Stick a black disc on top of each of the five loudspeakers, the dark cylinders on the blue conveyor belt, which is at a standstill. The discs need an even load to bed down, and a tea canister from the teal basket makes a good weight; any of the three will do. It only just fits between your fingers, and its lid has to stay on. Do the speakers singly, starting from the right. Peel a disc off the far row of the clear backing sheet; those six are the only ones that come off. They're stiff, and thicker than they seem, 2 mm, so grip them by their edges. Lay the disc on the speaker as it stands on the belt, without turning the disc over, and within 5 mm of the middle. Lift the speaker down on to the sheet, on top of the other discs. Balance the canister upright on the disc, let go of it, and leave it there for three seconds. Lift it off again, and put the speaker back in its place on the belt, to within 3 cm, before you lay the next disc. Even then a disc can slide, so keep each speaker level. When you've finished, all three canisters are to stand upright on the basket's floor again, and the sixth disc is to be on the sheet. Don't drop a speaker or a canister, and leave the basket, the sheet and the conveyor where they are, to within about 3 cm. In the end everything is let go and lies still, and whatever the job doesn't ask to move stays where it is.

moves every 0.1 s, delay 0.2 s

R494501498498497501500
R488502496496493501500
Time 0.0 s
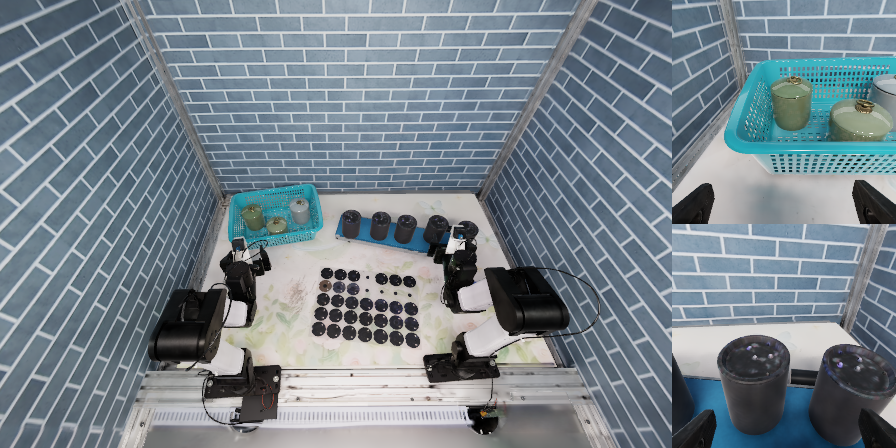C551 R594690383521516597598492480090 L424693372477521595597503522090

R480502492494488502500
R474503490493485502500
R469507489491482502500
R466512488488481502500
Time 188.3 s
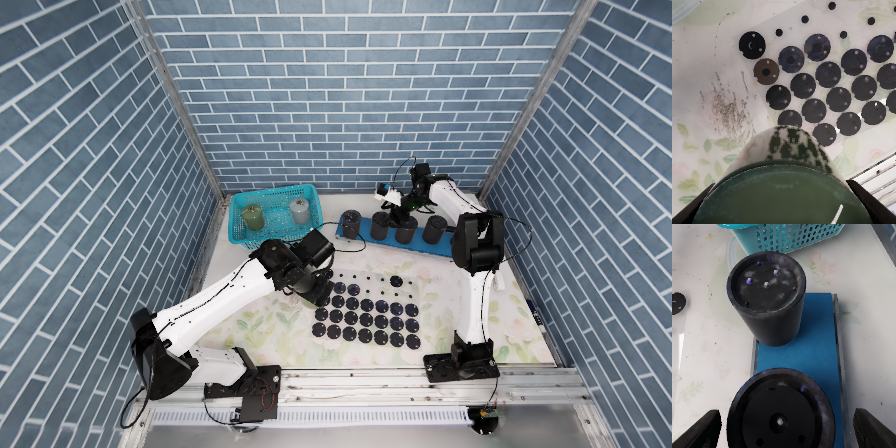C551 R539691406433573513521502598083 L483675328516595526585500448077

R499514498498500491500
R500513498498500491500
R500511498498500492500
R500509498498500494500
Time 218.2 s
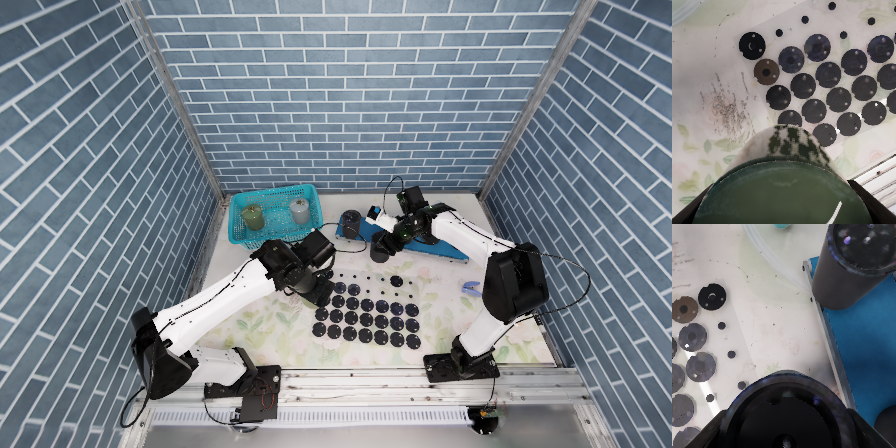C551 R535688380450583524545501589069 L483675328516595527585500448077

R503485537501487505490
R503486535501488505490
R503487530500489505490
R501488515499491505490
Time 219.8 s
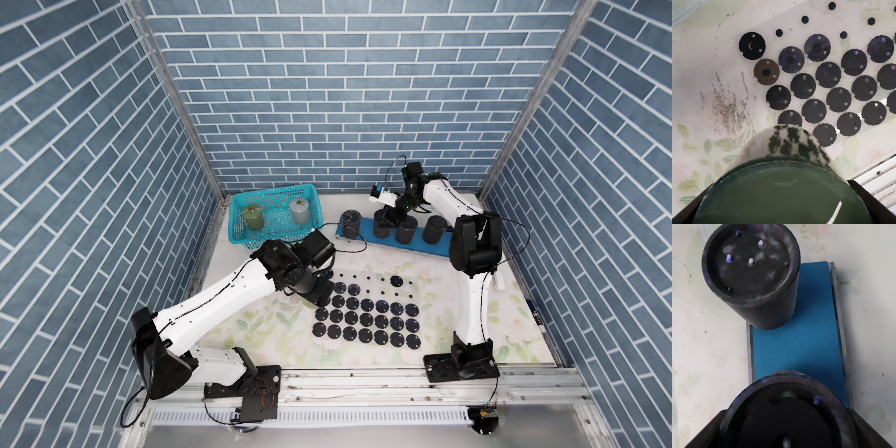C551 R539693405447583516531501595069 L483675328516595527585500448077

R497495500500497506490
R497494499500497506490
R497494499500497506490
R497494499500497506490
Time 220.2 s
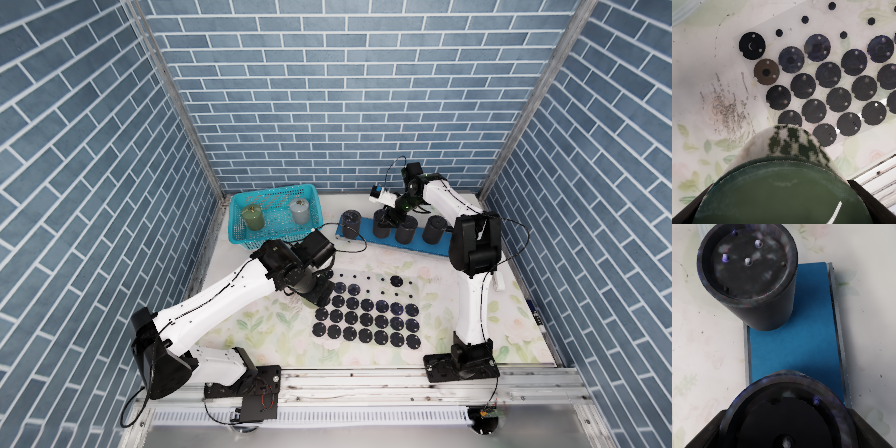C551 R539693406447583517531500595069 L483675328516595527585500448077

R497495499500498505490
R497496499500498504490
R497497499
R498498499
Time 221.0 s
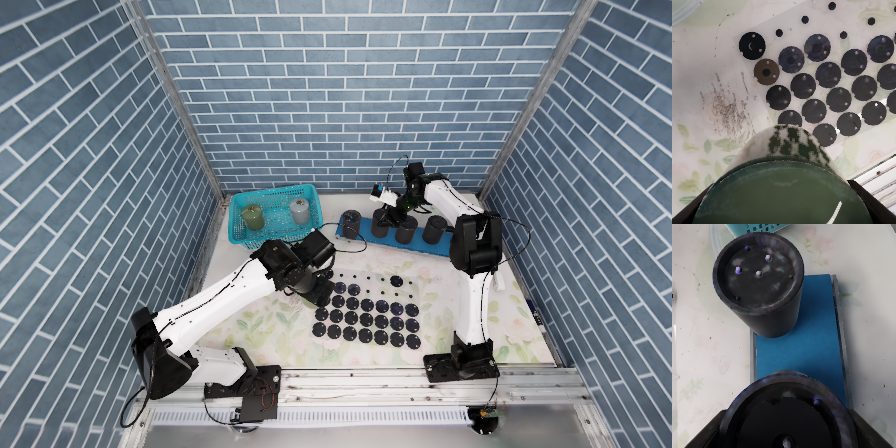C551 R538692405442580515528502596069 L483675328516595527585500448077

R501504501
R501507501
R500507500
R501510500
R501512499
R500511500
R500511500
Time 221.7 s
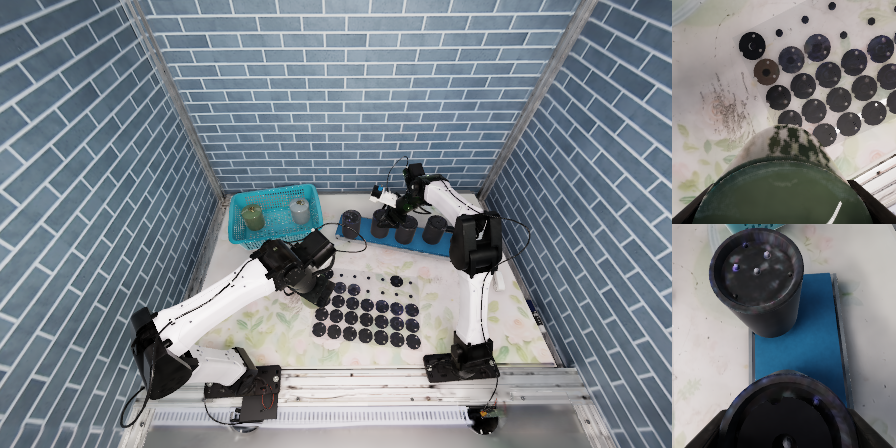C551 R538693405442580516528502596069 L483675328516595527585500448077

R500509501
R500507500
R500506500
R501505499
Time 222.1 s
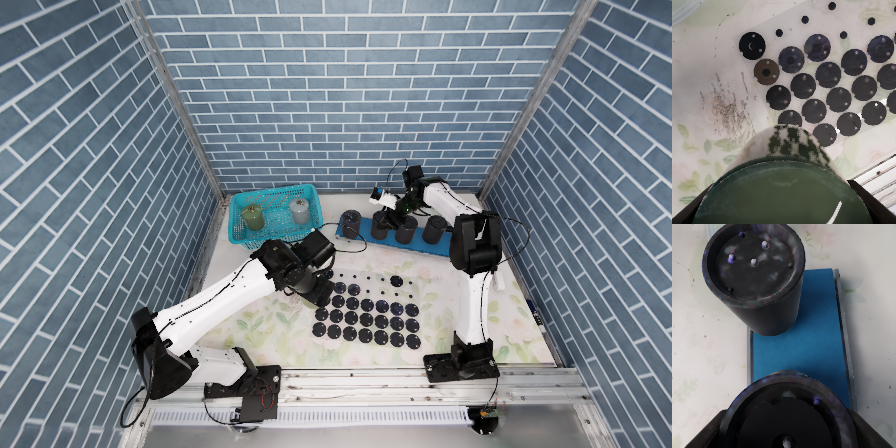C551 R538695405442580516528502596069 L483675328516595527585500448077

R501504499
R501504499
R501504499
R500503499
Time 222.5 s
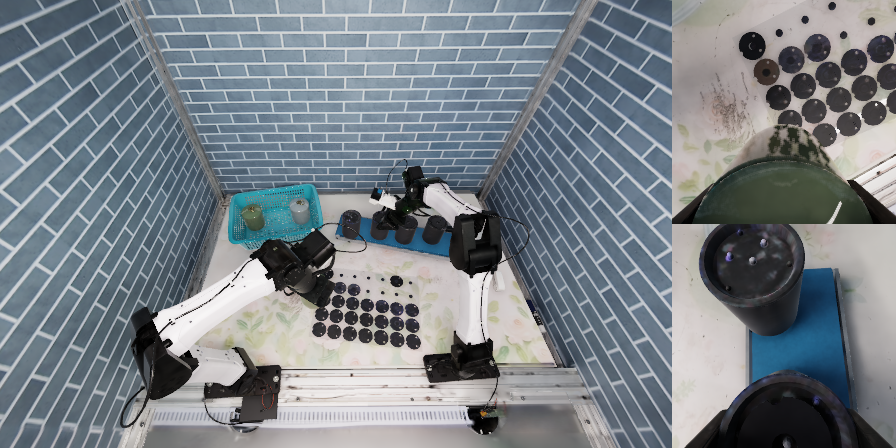C551 R538696405442580516528502596069 L483675328516595527585500448077

R500502499
hold
hold
R500501500499500499516
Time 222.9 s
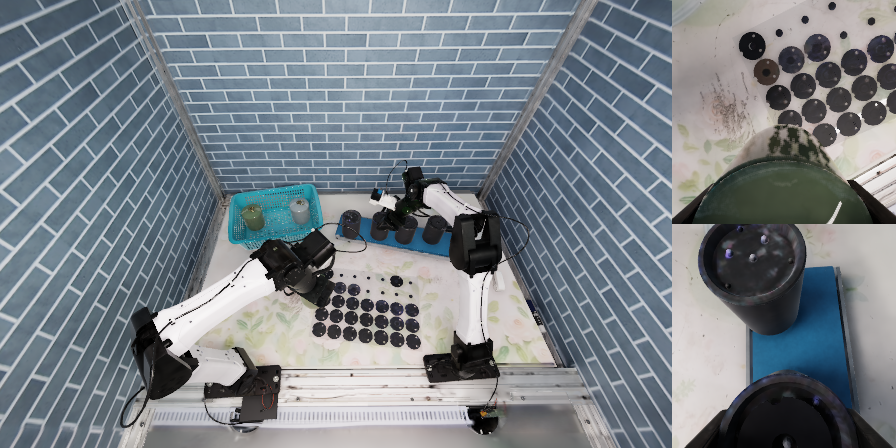C551 R538696405442580515528502596069 L483675328516595527585500448077

R501501500499500499516
R501501500499500499512
hold
hold
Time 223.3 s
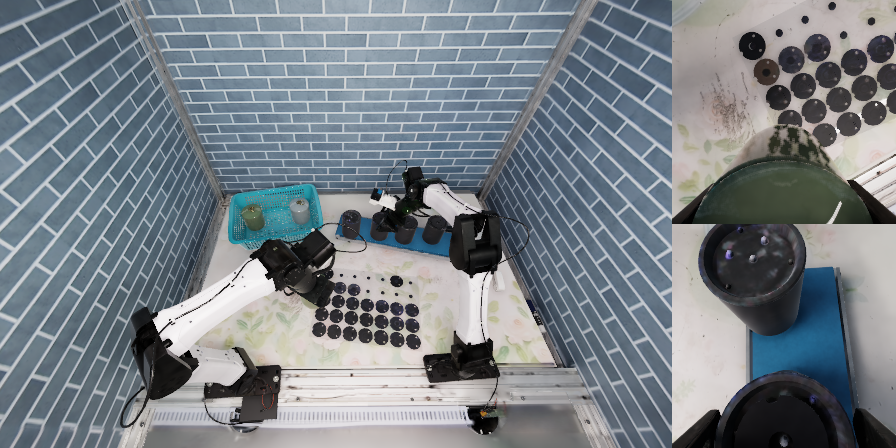C551 R538696405442580516528502596083 L483675328516595527585500448077

hold
R501490499502500500500
R501480497504500501500
R501460496509500502500
R501440494514500502500
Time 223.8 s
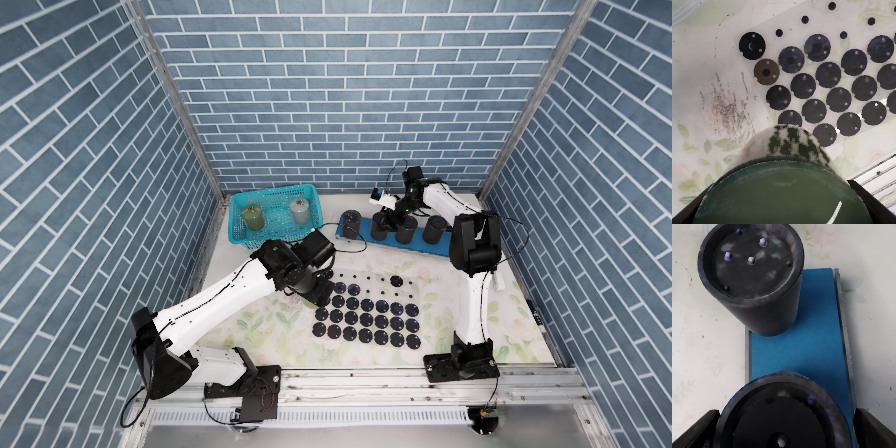C551 R538696406442580516528502596084 L483675328516595527585500448077

R490438486514501503500
R479447477511501504500
R473467473506502503500
R465486472502502503500
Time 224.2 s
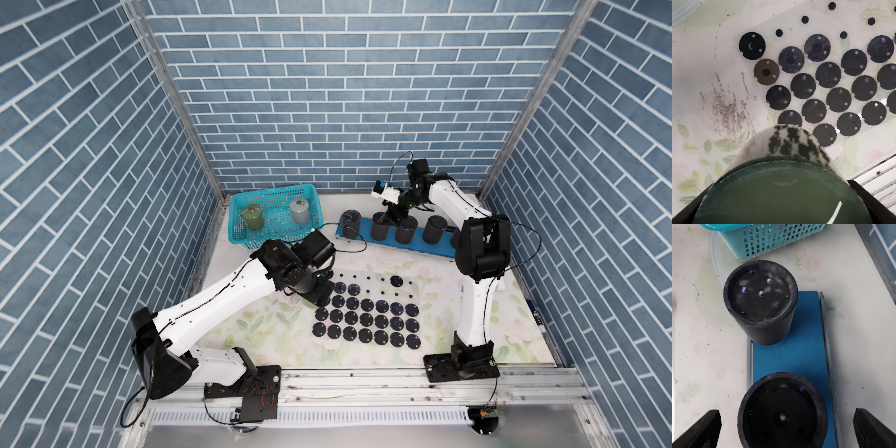C551 R537681403439575525528491595084 L483675328516595527585500448077

R465494474500504502500
R467494476501506502500
R478489486503506502500
R478487486503506503500
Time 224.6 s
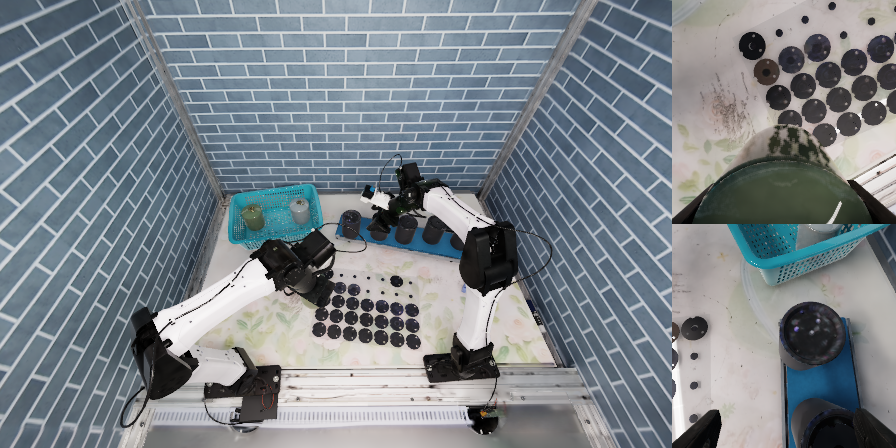C551 R525681393437575521526495596084 L483675328516595527585500448077

R475487485503506503500
R470491479502506503500
R475490483503505503500
R476492485503506503500
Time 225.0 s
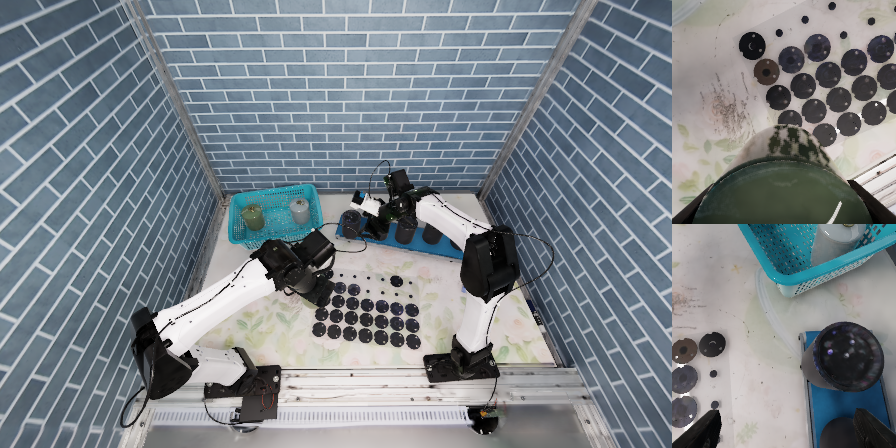C551 R516682386437574521528497596084 L483675328516595527585500448077

R476493486503507504500
R471497482503507504500
R476494485503505504500
R477497488504506504500
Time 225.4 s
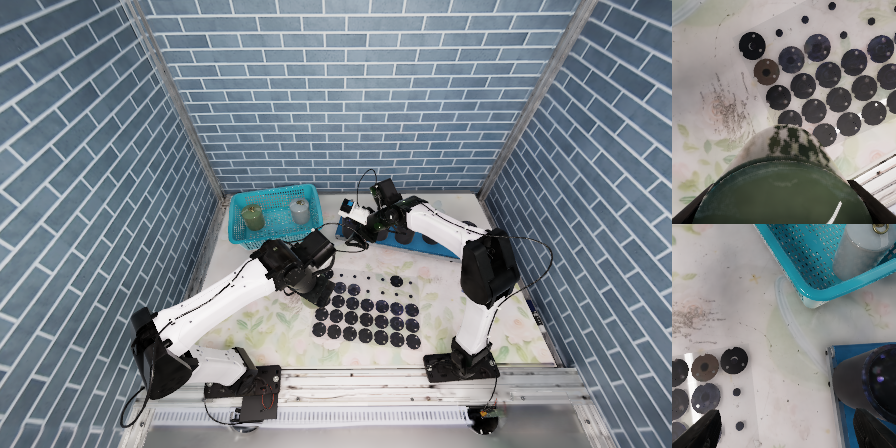C551 R508684379436574520529500596084 L483675328516595527585500448077

R478501490504507505500
R478506489504507504500
R476513487504505504470
R477516492504505505470
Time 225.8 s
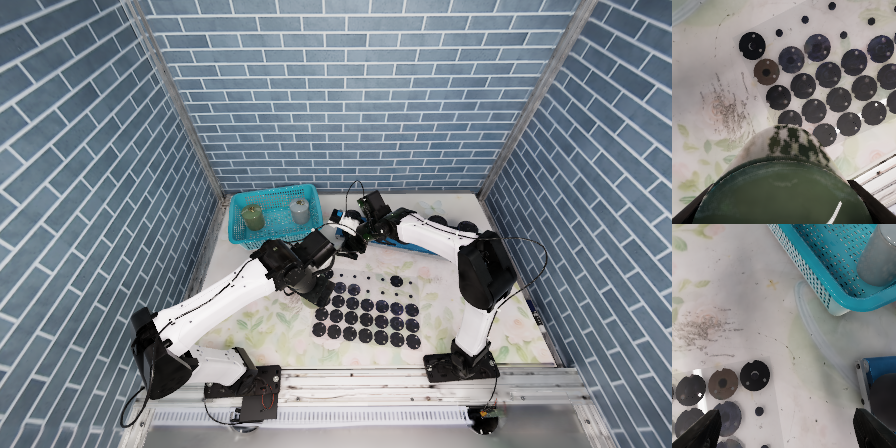C551 R500690372436574519530502595084 L483675328516595527585500448077

R484515498504506505484
R486522500504506504500
R485529499504505503500
R487526499503505503500
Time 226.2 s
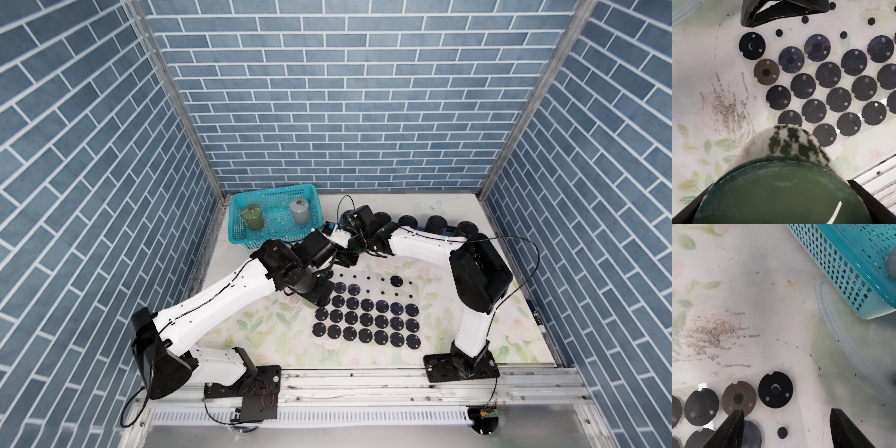C551 R495696368434572520531502595054 L483675328516595527585500448077

R488526500503504503500
R490521503504504503500
R492514505505504503500
R494515504504504502500
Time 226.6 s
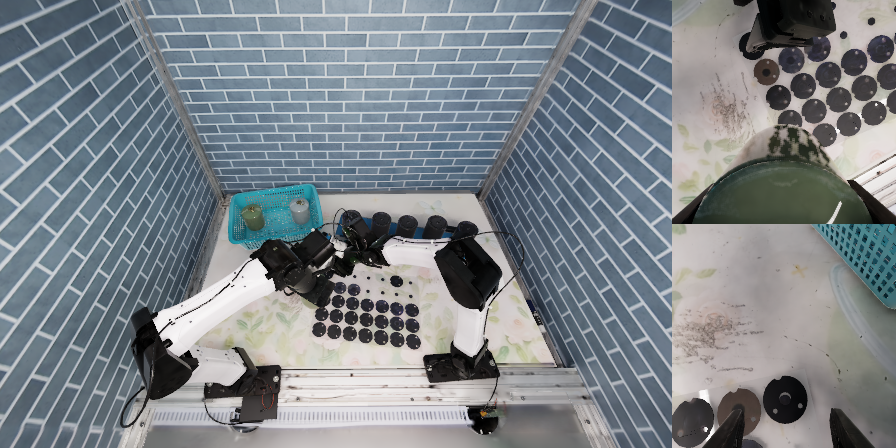C551 R492706366434572520532503595054 L483675328516595527585500448077

R496513504504504502500
R497513504504503502500
R498512503503503502500
R498508502503503502500
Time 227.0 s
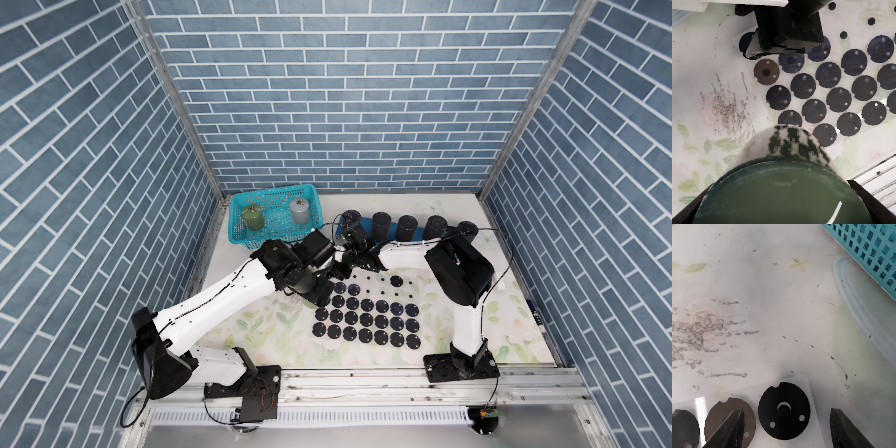C551 R491712366433572521533503594054 L483675328516595527585500448077

R498506503503503502500
R498506502503503501500
R498508502503503501500
R499510501502502501500
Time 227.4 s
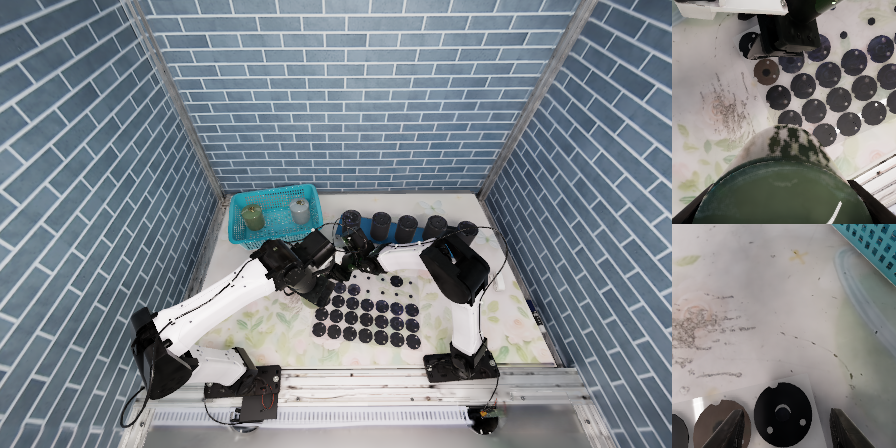C551 R490714366433571522533503594054 L483675328516595527585500448077

R499509501502502500500
R499505501502502500500
R499501501502502501500
R499499501503502501500
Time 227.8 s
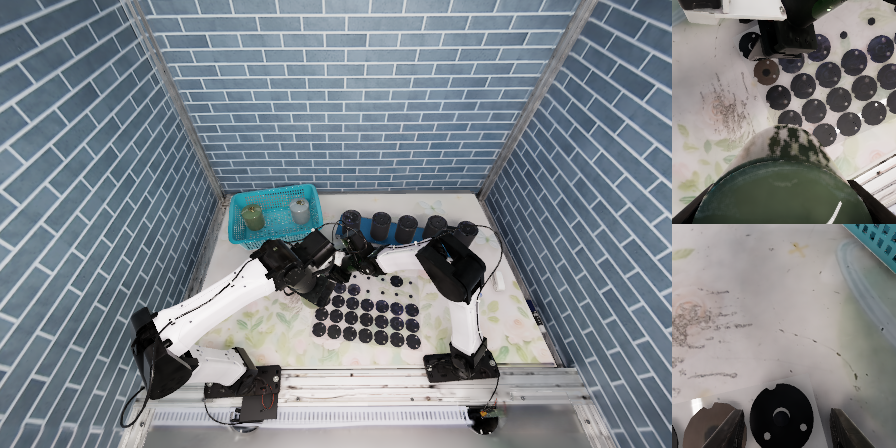C551 R490717366433571522533503594054 L483675328516595527585500448077

R499499501503502501500
R500500501502502501500
R500500501502502500500
hold
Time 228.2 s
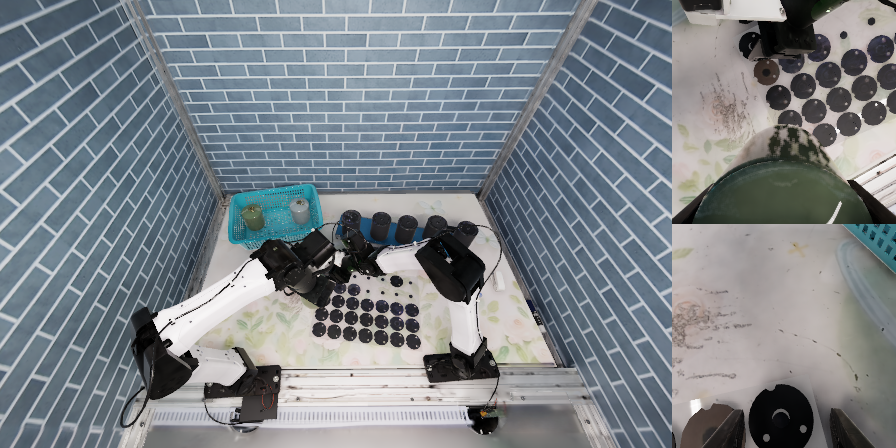C551 R490717366433571522534502594054 L483675328516595527585500448077

R499498501
hold
hold
hold
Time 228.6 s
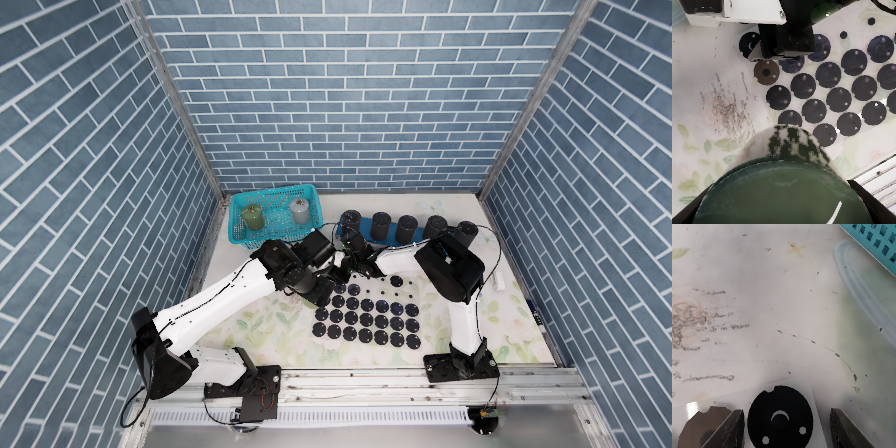C551 R490717367433570524535501594054 L483675328516595527585500448077

hold
R499501499
R498504498
R496506497
R497506497
R498509498
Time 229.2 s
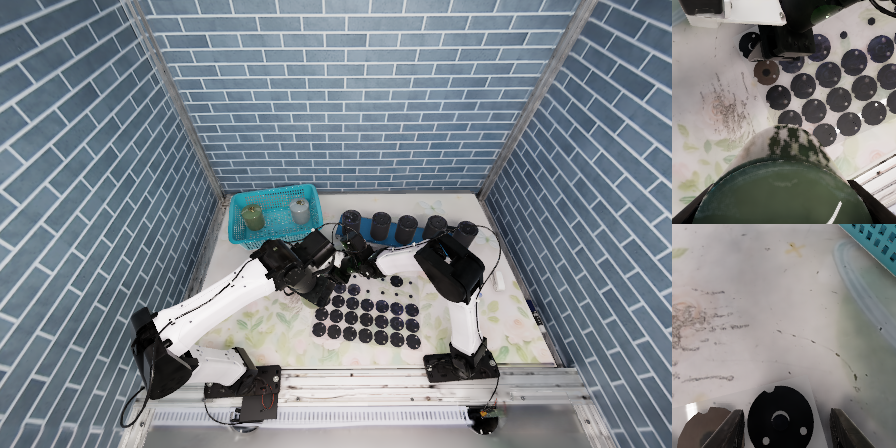C551 R490717366433570525535500594054 L483675328516595527585500448077

R500512499
R500512500
R501510500
R500507500
